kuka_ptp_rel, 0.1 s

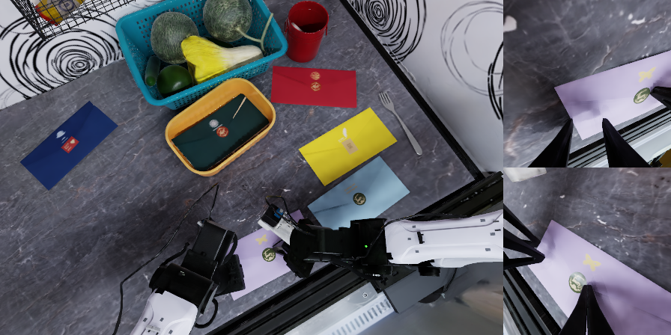R joints 60 77 17 7 -1 35, 143 -60 17, 30 53 -80, 48 -80 -35, 0. L joints -53 95 46 -33 13 -39, 144 57 20, -10 -26 -96, -24 -93 27, 43. Camera 138 11 743, 26 -14 -96, -48 -88 0

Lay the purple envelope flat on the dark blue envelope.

L: PTP_REL {A1 -0.41, A2 0.10, A3 0.03, A4 1.38, A5 -1.10, A6 -0.57}
L: GRIP(42.3)
